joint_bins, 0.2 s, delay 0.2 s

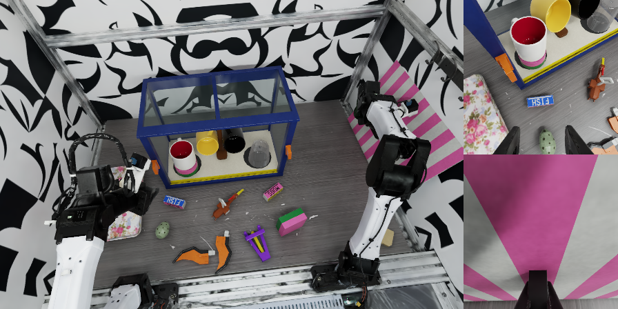R joints -17 122 106 -53 48 63, 422 -569 169, 0 -78 -62, -100 0 0, 14. L joints 0 52 55 -52 21 23, 255 249 239, 61 -34 -71, -49 -87 0, 40. Camera -93 30 889, 56 -4 -83, -10 -99 -3

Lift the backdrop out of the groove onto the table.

128 128 128 128 129 128 0 128 128 128 128 128 128 108
